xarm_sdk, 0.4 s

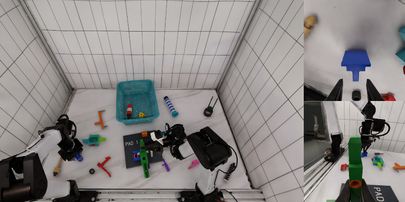R 209 -19 152, -21 98 -1, 98 21 7, 14. L 196 340 54, -3 -2 -100, 76 -65 -1, 35. Camera -123 -60 886, 65 0 -76, 0 -100 0
right.set_servo_cartesian([208.5, -19.3, 152.4, 95.6, -86.2, -173.7])
right.set_gripper_position(131)
left.set_servo_cartesian([195.8, 340.0, 54.1, -179.4, 2.0, 49.4])
left.set_gripper_position(316)

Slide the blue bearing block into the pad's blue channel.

right.set_servo_cartesian([208.5, -19.3, 152.5, 95.4, -86.1, -173.5])
right.set_gripper_position(0)
left.set_servo_cartesian([198.6, 341.1, 39.3, -180.0, 1.5, 49.4])
left.set_gripper_position(309)
